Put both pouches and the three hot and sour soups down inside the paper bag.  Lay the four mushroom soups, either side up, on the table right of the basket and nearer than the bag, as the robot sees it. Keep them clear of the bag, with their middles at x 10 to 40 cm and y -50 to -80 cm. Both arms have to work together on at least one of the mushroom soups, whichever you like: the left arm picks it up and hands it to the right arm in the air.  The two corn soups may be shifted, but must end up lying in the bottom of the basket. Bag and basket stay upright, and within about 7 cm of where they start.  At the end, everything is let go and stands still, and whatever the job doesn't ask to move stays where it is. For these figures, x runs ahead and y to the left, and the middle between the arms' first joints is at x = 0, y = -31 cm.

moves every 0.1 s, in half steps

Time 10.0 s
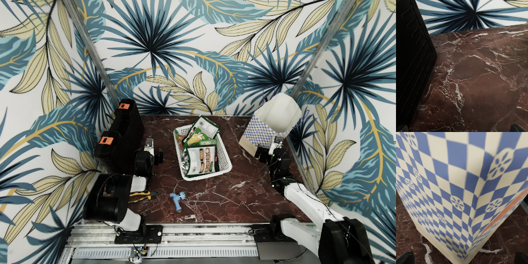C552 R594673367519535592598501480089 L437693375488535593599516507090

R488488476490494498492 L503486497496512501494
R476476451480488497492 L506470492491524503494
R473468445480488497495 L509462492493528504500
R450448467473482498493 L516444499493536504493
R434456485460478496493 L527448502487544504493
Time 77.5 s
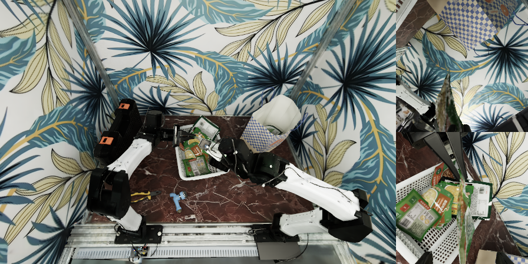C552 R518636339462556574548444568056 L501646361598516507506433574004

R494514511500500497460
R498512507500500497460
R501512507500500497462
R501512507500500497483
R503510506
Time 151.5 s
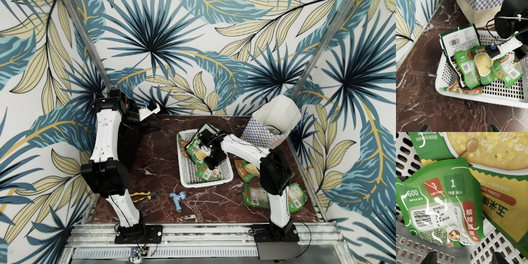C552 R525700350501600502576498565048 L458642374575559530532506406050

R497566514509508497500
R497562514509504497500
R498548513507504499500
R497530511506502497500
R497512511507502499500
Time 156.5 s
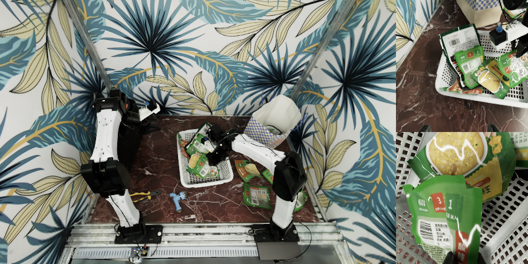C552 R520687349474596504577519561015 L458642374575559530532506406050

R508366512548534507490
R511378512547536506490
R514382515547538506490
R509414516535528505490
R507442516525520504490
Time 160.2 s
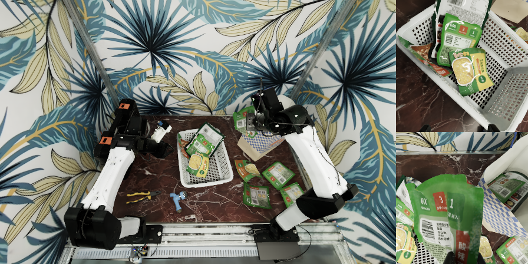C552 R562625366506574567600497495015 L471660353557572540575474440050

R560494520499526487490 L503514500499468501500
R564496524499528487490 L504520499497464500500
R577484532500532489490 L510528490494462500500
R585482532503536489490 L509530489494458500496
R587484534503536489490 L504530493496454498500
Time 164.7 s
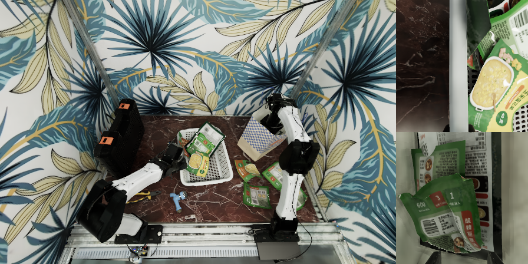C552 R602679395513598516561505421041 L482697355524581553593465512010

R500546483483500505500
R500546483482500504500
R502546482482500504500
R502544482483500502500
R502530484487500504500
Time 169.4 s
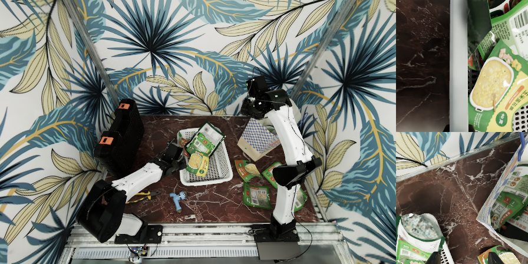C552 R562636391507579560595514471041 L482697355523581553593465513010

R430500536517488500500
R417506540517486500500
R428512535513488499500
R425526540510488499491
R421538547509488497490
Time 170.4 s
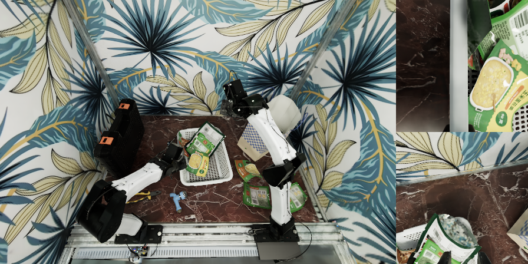C552 R537638397496572570599514490023 L482697355523581553593465513010

R418532542511484500500
R417538546510482499487
R418538547511480500487
R401542552513474499493
R413540541508478500500
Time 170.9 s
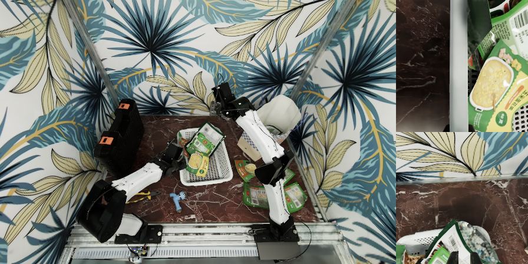C552 R525642402490568573599512502009 L482697355524581553593465513010

R414548543508476500491
R418554544508474500491
R411562551508470500500
R422562543506474500500
R427582542500474497500
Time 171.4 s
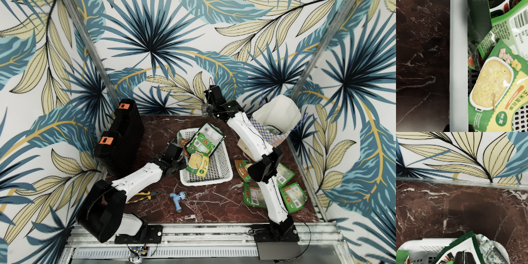C552 R515650408483566573599508515000 L482697355524581553593465513010

R432584539502474496500
R432590545503472497500
R441576539501478499500
R447590537499478499500
R454600536497480497500
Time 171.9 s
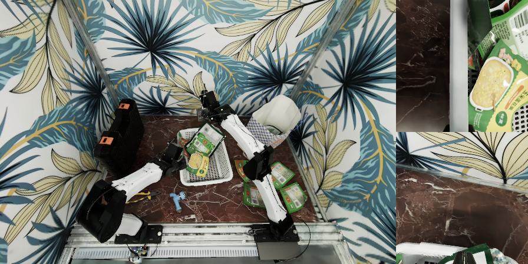C552 R508661412478568570596504526000 L482697355524581553593465513010

R457600536499480496500
R462588533499482499500
R467590529497484497500
R472588526496486498500
R477582525497488500500
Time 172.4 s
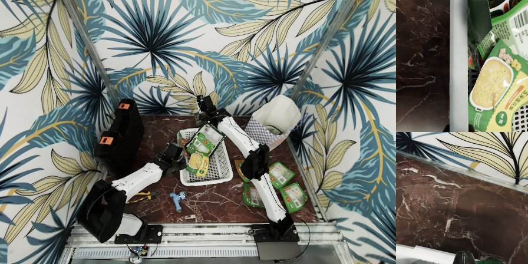C552 R505670414475569568594501534000 L482697355524581553593465513010

R478580523496490501500
R480576519496492501500
R480568519497492503500
R481564518496492501500
R481564518496492501500
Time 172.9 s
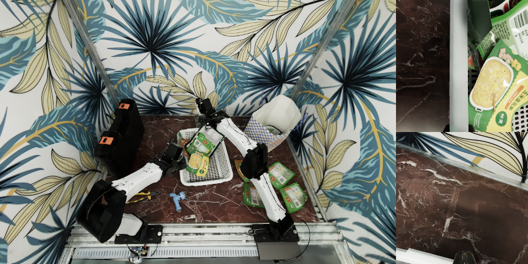C552 R504676415474571566593499537000 L482697355524581553593465513010

R481564518496494501500
R483558516499494501500
R483544516500494503500
R483538516500494506500
R485538514498496504500
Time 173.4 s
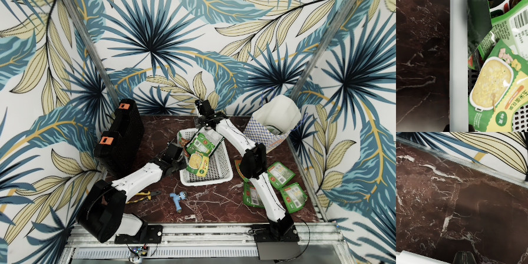C552 R504680416474572565592498538000 L482697355524581553593465513010

R485538514498496504500
R485540514
R484540512
R487536510
R491524505
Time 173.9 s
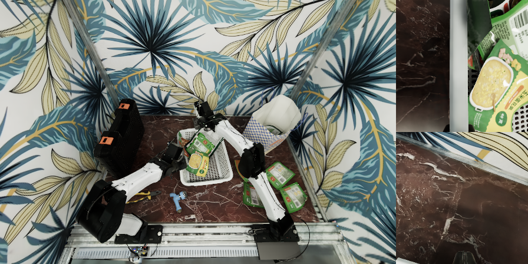C552 R503684417473572564592500540000 L482697355524581553593465513010

R496508504
hold
hold
hold
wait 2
R513514488496500498500
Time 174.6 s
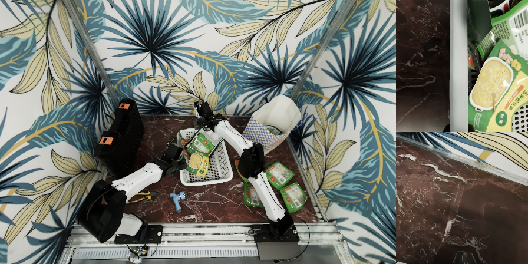C552 R502685418472572564592501540000 L482697355524581553593465513010

R525524477493500496500
R542520469486500494500
R553488469485502493500
R565484466476502489500
R568486458471502486500
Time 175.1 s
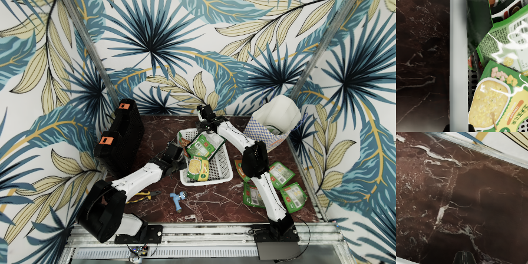C552 R508691415473577558592502540000 L482697354524581553593465513010

R574488450467502482500
R575492443464502482500
R574500438464502482500
R575508434464504482500
R578510429465506481500
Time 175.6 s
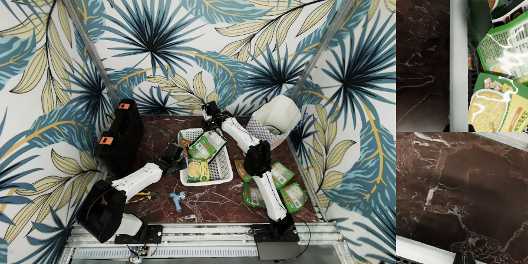C552 R515689412476584549592503539000 L482697354524581553593464512010

R587514420462508478500
R589516416462510478500
R586512416465512481500
R567508431474510484500
R552504445479508487500
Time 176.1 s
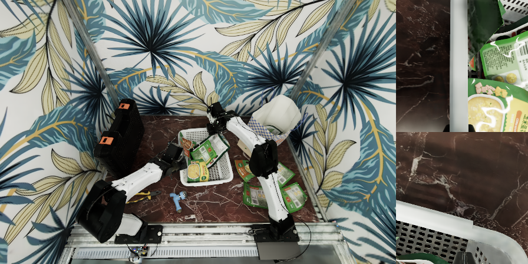C552 R524691404482590540593502536000 L482697354525581553593464511010

R537458454485508490514 L496502501
R528416454488510490508 L497502503
R526392437496516493525 L497502503
R519398427509520497518 L496502501
R518440400510522496533
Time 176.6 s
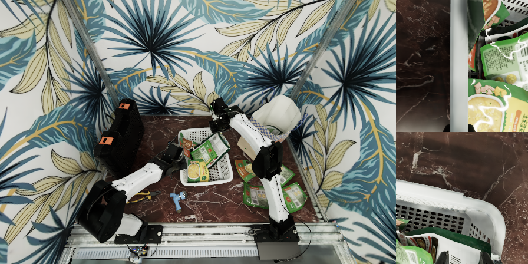C552 R528681396487592538595500530032 L482697354525581553593464512010

R504436397521520502522
R498430425529520508512
R503446434529522508517
R504462441531522509517
R505474435527522508509
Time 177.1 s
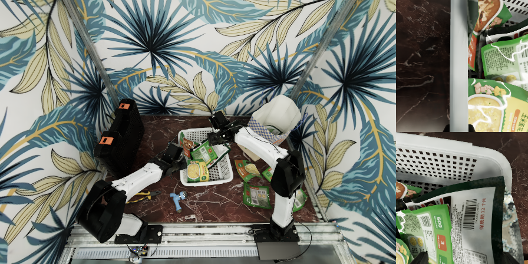C552 R528678377490588547597498523064 L482697354525581553593464512010

R500468453524518508500
R499460467525518509516
R504462472524516508516
R508470465520514506509
R505468468518512505500
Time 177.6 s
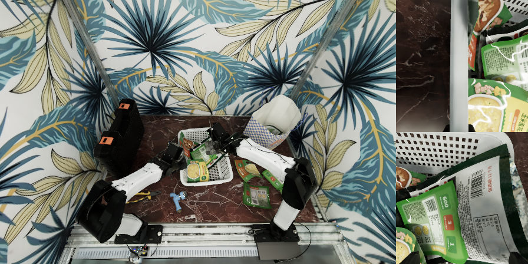C552 R527679369491584554598498518079 L482697354524581553593464512010

R506466475517512506500
R508468479515512505500
R509470480514510503500
R509470480513510505500
R510470479513510505500
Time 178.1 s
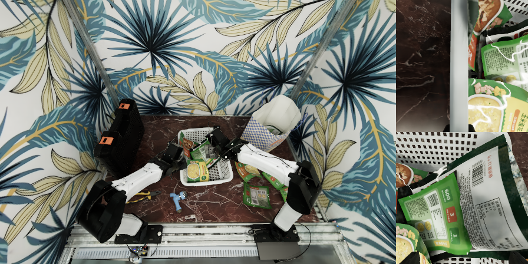C552 R526679365492581558599499515079 L482697354524581553593464512010

R510470479511508503500
R510470485511508503500
R509470489510506502500
R510470493510506502500
R510470493508506503500
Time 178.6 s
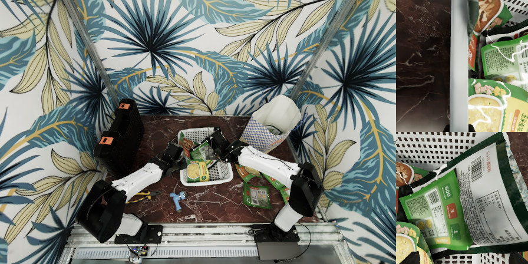C552 R526679364493580559599499514079 L482697354524581553592464513010

R510472493508506503500
R510472493507504502500
R509474495507504502500
R506484497
R504498499
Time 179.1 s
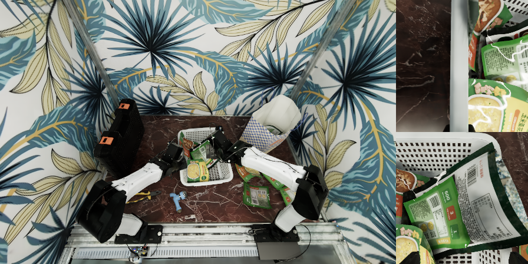C552 R527675363492577563599500512079 L482697354524581553592464513010

R503506497
R501506499
R501506499
R500506497
R500506497
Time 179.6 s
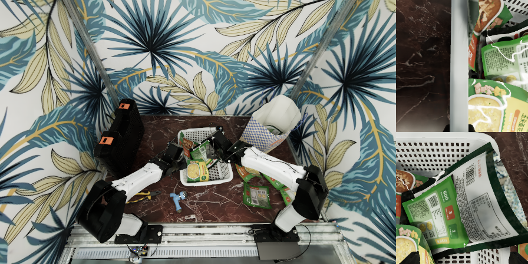C552 R527675363493577563599500511079 L482697354524581553592464513010

R499504499
R500504500
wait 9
R499504499504510510500
R500504497511520520500
R500500497518528530500
R499482501526534539500
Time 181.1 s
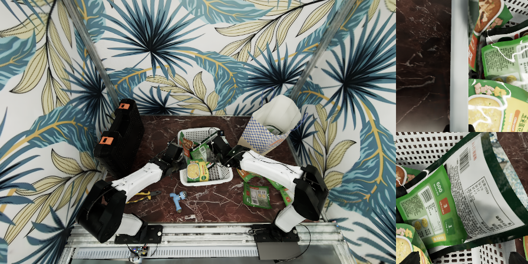C552 R529681361495577563600503504079 L482697355524581553593464513010

R496460507533538546500
R494452511535542549500
R495454513534542550500
R497460511533542549500
R500460511533542549500
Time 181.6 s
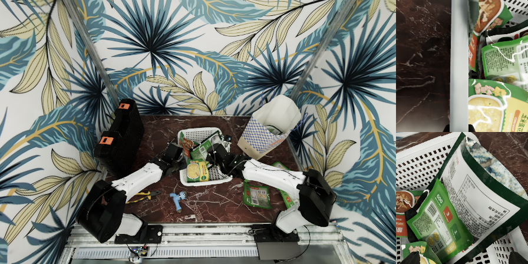C552 R529681360494566575596525485079 L482697355524581553593464513010

R498458510533544549500
R500458508534544550500
R503458509535544549500
R507462507534544548496
R507460507533544549500
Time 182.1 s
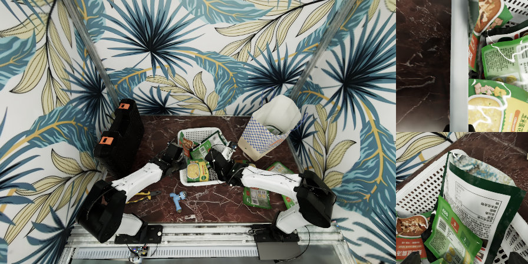C552 R528679360499553584582549470078 L482697355524581553593464513010

R507462507533544549500
R508470503531544548500
R510478502528544545500
R511486500529542542500
R511494500529542542500
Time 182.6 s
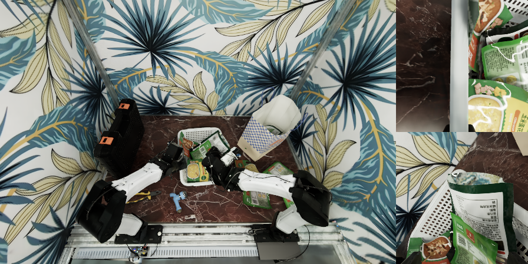C552 R529676360508541591558572463076 L482697355524581553593464513010

R513498499529542542500
R513514502524538537500
R513524505520532530500
R514528506516524523500
R511516503512516516500
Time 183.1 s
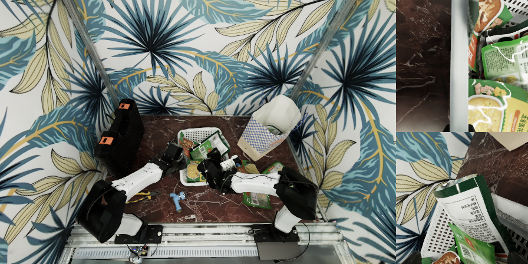C552 R530682360518534593538584462076 L482697355524581553593464513010

R508508503511512512500
R505506506510508507500
R505512506507506504500
R507518504504506502500
R507514504504506499500
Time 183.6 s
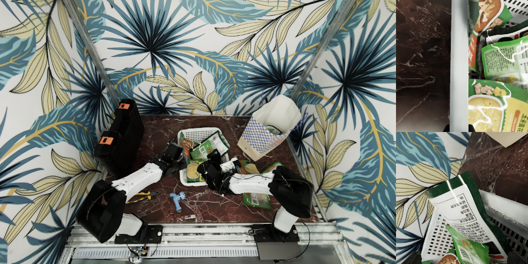C552 R530685360518532593534587463076 L482697355524581553593464513010

R507514504504504499500
R510514505504504499500
R510508505
R507502504
R507498504
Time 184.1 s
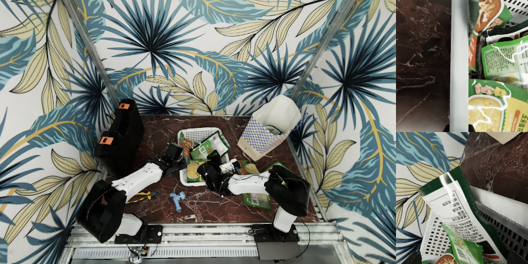C552 R530687361518531593533587464076 L482697355524581553593464513010

R508498503
R510500502
R510500502
R510500502
R507500502
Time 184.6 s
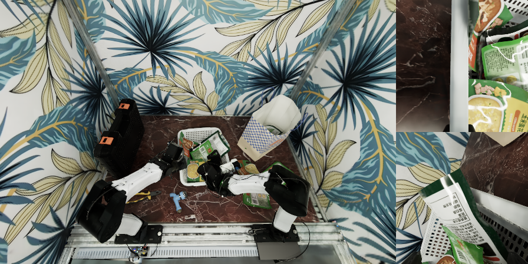C552 R530687361519530593534587465076 L482697355524581553593464513010

R504500502
hold
hold
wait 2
R503506511
R505512523
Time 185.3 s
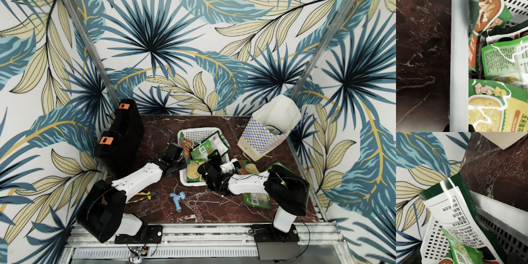C552 R531687362521530593534587465076 L482697355524581553593464513010

R506516533
R502516537
R495514538498494504500
R492512538498492504500
R493510531497494503500
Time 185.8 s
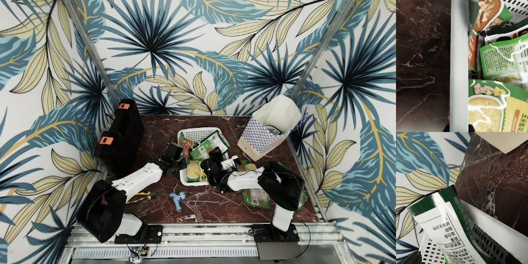C552 R533690368522529593534588465076 L482697355524581554593464513010

R494510525497494503500
R495508518497496500460
R497506514494494497460
R493494510495492491460 L503500497
R484482507496488487463 L504500496
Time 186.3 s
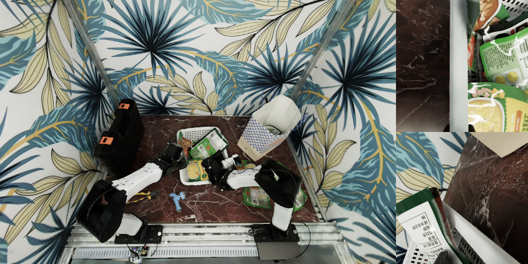C552 R535693370524530592540584462024 L481697355523581554592464513010

R481474507496484482472 L504500496
R483474505494484476483 L504500496
R483466505494482473500 L504500496
R484458507492482469500 L504500496
R493438507492482466500 L504500496
